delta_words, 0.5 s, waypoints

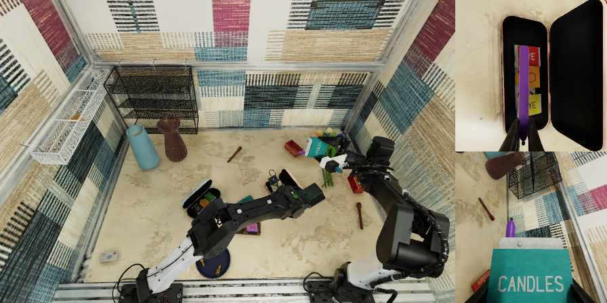R 320 625 526, -78 13 61, 12 -93 36, 70. L 220 814 406, 12 84 52, 85 -35 38, 9. Camera 875, -1 77 63, 100 1 0

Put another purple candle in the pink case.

R close 6 L left 5 down 22 away 9 tipaway 1 ccw 2 tipleft 1 close 6
